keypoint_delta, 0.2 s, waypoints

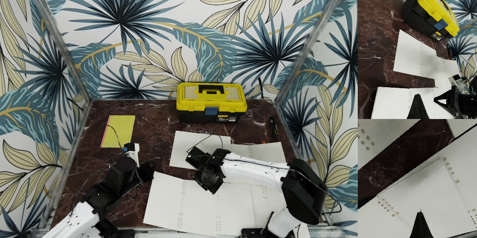R 116 830 303, -6 100 4, 75 7 -66, 0. L -87 714 345, 53 49 69, 73 -68 -8, 0. Camera 897, 1 78 62, 100 -1 0

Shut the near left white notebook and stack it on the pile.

R498501498500500500500500500 L502511496503501498504501499
